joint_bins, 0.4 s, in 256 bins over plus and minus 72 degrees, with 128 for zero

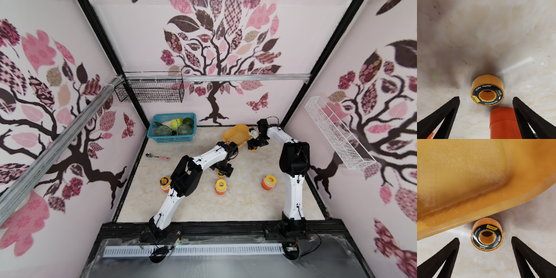R joints 2 135 112 -56 -4 -16, 505 -274 31, 20 8 -98, 31 -95 -1, 87. L joints -44 133 111 -70 1 -15, 307 -9 31, -3 4 -100, -51 -86 -2, 88. Camera -57 63 797, 64 0 -77, -1 -100 -1

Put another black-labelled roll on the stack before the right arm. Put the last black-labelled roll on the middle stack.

128 128 126 130 127 128 255 128 128 127 130 128 127 255
